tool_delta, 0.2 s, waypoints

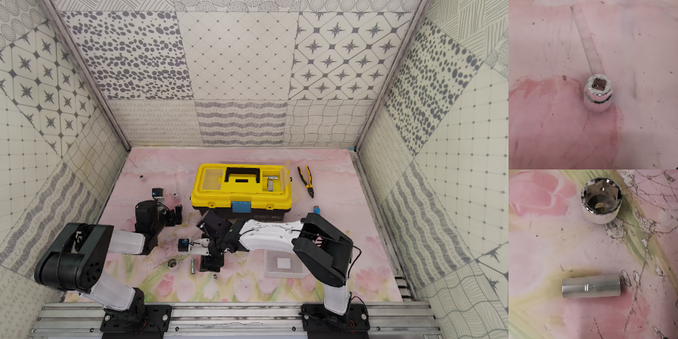R -169 808 298, -58 82 -5, -8 0 100, 70. L -336 829 505, 1 53 85, 100 -3 1, 92. Camera 873, 0 76 65, 100 0 0

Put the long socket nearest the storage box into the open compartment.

R500497502500501499501 L500500500
